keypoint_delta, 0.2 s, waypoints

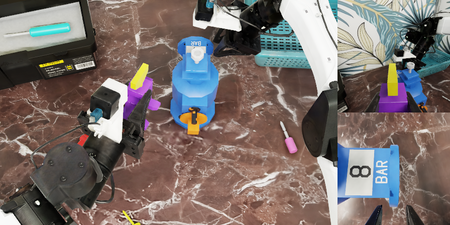R 96 741 483, -55 83 2, 4 0 100, 33. L -60 587 295, 44 4 90, 90 1 -44, 32. Camera 857, -1 91 41, 100 1 0

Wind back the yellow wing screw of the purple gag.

R491508501500501496503503505 L500500500472499514529500486
